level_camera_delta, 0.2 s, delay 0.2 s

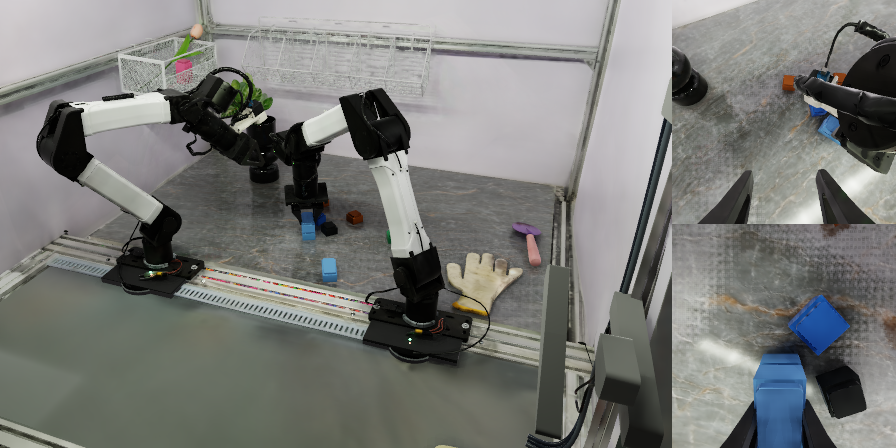R -73 692 1243, 0 97 23, 99 -2 10, 31. L -202 543 1280, 54 71 46, 65 0 -76, 50. Camera 735, 0 49 87, 100 0 0

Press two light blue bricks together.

R505519492498500502483 L500500500500500500501
